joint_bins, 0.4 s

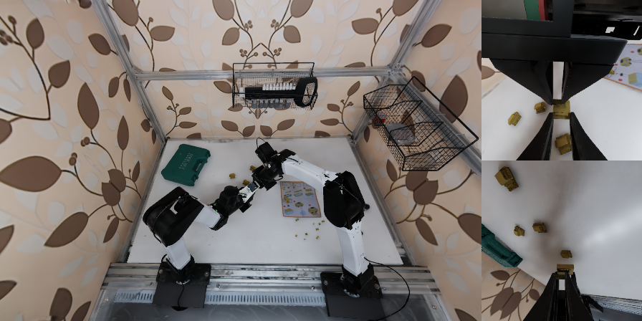R joints 38 124 103 -50 -17 86, 356 42 97, 6 42 -90, -69 -63 -34, 13. L joints -36 99 27 45 0 22, 333 65 79, 72 -54 -43, -68 -66 -32, 24. Camera -135 51 881, 63 7 -78, 7 -100 -4

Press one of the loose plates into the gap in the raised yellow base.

128 128 127 128 128 128 0 128 128 128 128 128 128 1
